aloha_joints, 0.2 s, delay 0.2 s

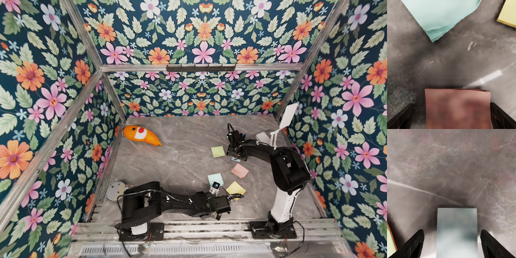R joints 21 109 67 -28 17 41, 398 -204 23, 40 -15 -90, -37 -93 -1, 71. L joints -80 99 53 -30 -18 -51, 113 -14 16, 36 -17 -92, -46 -89 -2, 94. Camera -122 62 893, 64 0 -77, -1 -100 -1
[-1.393, 1.735, 0.931, -0.524, -0.322, -0.884, 1.00, 0.364, 1.908, 1.172, -0.495, 0.299, 0.707, 0.75]

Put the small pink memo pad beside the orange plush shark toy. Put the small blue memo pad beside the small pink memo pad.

[-1.404, 1.751, 0.920, -0.482, -0.332, -0.905, 1.00, 0.365, 1.917, 1.136, -0.466, 0.293, 0.709, 0.74]
